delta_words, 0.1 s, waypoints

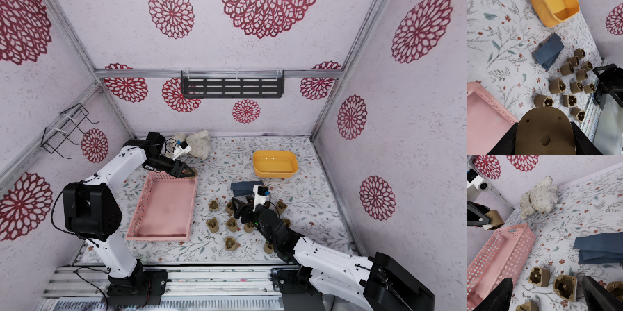R 31 649 309, -54 26 80, 77 53 35, 71. L -187 623 420, 77 64 3, 54 -62 -57, 45. Camera 799, 0 77 64, 100 0 0

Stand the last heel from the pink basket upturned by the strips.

R left 35 up 48 away 17 tipaway 14 ccw 8 tipleft 7 open 1 L right 33 up 26 near 7 tipnear 9 ccw 6 tipright 4 close 15
